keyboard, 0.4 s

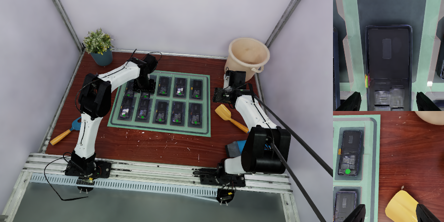R 293 750 501, 4 83 55, 99 2 -10, 62. L -101 827 577, 2 99 15, 99 0 -10, 67. Camera 872, 2 88 48, 100 -2 0

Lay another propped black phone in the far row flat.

R> x1
